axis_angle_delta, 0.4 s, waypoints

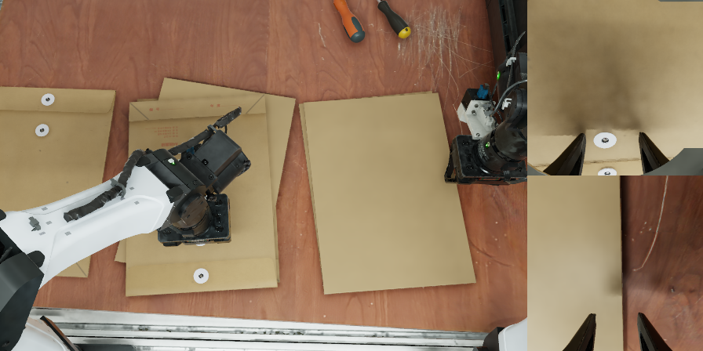R 302 -297 43, -2 16 -99, 6 -98 -17, 40. L 207 115 32, 3 -4 -100, 8 -100 4, 53. Camera -1 -1 878, 34 3 -94, 2 -100 -2

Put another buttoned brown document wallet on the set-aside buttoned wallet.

right gripper: 4.0
left position: -0.7 0.8 -1.5; rotation: 0.80 0.58 -0.15 3.3; gripper: 5.4
